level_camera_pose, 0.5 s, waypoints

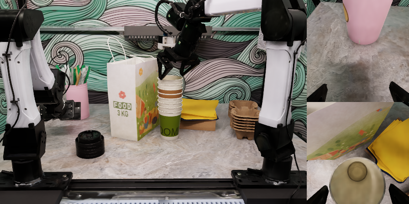R 65 169 902, -30 87 39, 79 -1 61, 93. L -334 338 952, -12 58 81, 99 0 14, 94. Camera 403, 0 28 96, 100 0 0
R516542476470587539579499561093 L416584488488558581599500514094

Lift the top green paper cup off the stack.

R515545476469586541579500561093
